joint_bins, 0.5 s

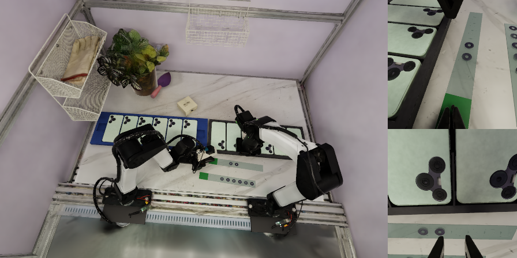R joints 27 88 55 -57 0 30, 220 -188 56, -1 0 -100, -3 -100 0, 21. L joints -50 110 28 50 25 16, 196 -46 14, 16 -86 -48, -98 -17 -1, 2. Camera -158 34 919, 49 1 -87, 7 -100 2

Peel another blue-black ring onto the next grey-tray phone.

142 129 114 142 127 142 55 128 128 128 127 129 128 5
